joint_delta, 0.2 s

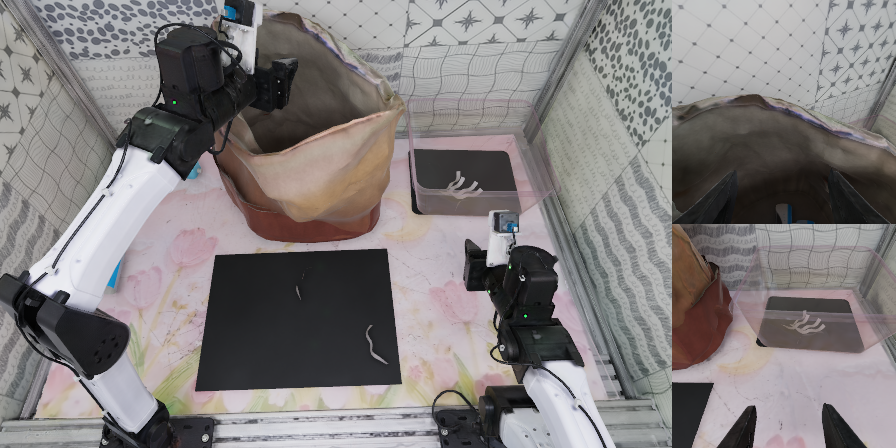R joints -1 38 23 -8 -1 -1, 287 -302 182, 91 1 -42, 1 -100 1, 43. L joints -29 103 116 -24 -2 1, 490 58 441, 88 -43 -20, -44 -90 0, 65. Camera -88 -40 850, 54 1 -84, -3 -100 -3

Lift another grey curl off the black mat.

R500500500500500500501 L477471538332426430501
